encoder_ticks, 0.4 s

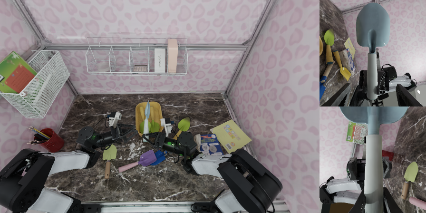R joints 35 89 26 65 -34 77, 266 2 212, 34 94 2, 23 -6 -97, 24. L joints -19 91 27 71 53 -81, 296 57 223, 29 -95 7, -25 0 97, 69. Camera -45 -59 803, 64 -1 -77, -1 -100 0
2452,3061,2347,2785,1656,2918,24,1827,3078,2357,2853,2654,1128,69

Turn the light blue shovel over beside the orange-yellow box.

2452,3061,2347,2783,1656,2918,0,1800,3098,2381,2842,2626,1133,68
